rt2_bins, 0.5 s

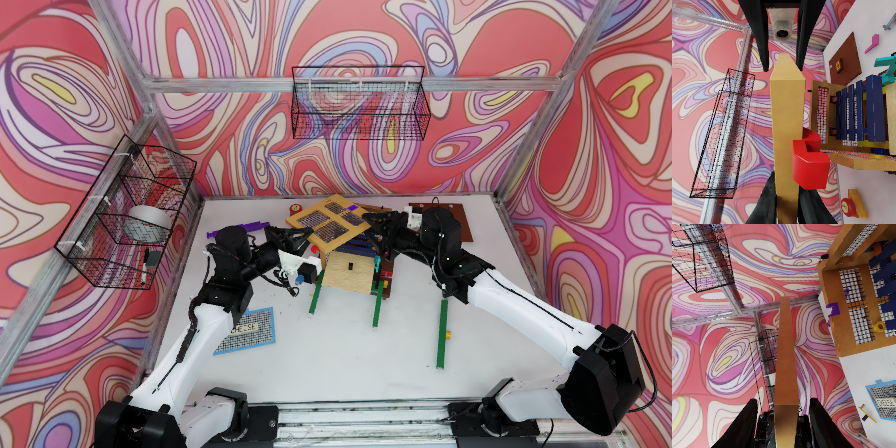R 358 -14 319, 64 74 -20, -24 -5 -97, 38. L 331 123 317, 63 -77 -12, -24 -5 -97, 12. Camera -119 63 905, 63 -1 -77, -2 -100 -1

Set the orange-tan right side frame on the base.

0 128 128 128 128 128 127 255 128 128 128 128 128 128 255
